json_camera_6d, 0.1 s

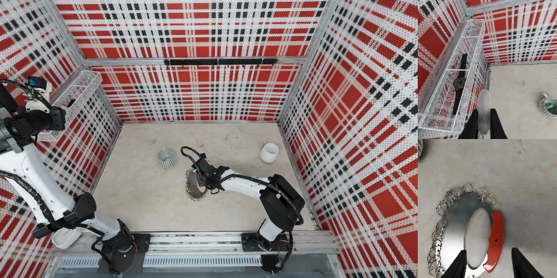R -17 191 873, -17 14 97, 95 -23 20, 52. L -495 -90 562, -19 -37 91, 97 5 23, 14. Camera 875, -1 -64 -77
{"right": {"position": [-0.017, 0.191, 0.873], "rotation": [-0.250, -0.964, 0.093, 0.952, -0.228, 0.202], "gripper": 0.052}, "left": {"position": [-0.495, -0.090, 0.562], "rotation": [0.130, -0.928, -0.350, 0.973, 0.051, 0.227], "gripper": 0.014}}

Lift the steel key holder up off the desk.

{"right": {"position": [-0.008, 0.200, 0.879], "rotation": [-0.165, -0.963, 0.212, 0.983, -0.142, 0.119], "gripper": 0.051}, "left": {"position": [-0.539, -0.099, 0.558], "rotation": [0.147, -0.920, -0.363, 0.931, 0.005, 0.364], "gripper": 0.007}}
